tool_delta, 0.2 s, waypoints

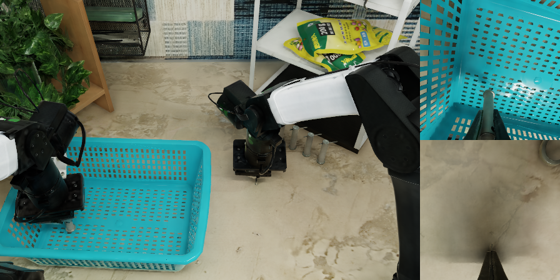R 87 698 572, 1 97 25, 100 0 -4, 2. L -271 637 426, -4 99 17, 98 1 18, 13. Camera 713, -1 72 69, 100 2 0

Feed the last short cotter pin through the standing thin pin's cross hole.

R498497500500500497498 L500500500500500500487
